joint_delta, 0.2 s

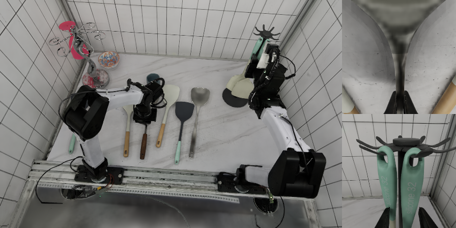R joints 0 70 51 17 5 -1, 424 -317 325, 100 -9 -4, -9 -100 2, 35. L joints -35 102 65 -52 0 -35, 252 131 28, 0 0 -100, 0 -100 0, 8. Camera -190 8 867, 51 1 -86, 6 -100 3

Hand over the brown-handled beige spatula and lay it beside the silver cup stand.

R499514512521509500499 L501510490510500500514
